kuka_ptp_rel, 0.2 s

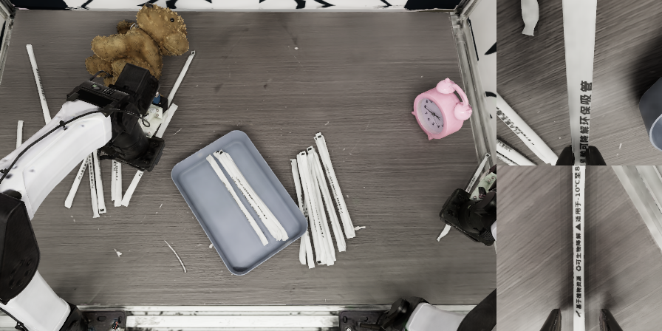R joints -36 85 39 -30 -1 -1, 218 -464 20, 19 -14 -97, -58 -82 0, 27. L joints -19 109 80 -59 -1 2, 324 184 65, -1 1 -100, -38 -92 0, 7. Camera 52 -29 843, 32 0 -95, 0 -100 0

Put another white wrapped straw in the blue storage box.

R: PTP_REL {A1 0.04, A2 0.56, A3 -0.22, A4 0.73, A5 0.01, A6 0.04}
R: GRIP(26.5)
L: GRIP(5.1)
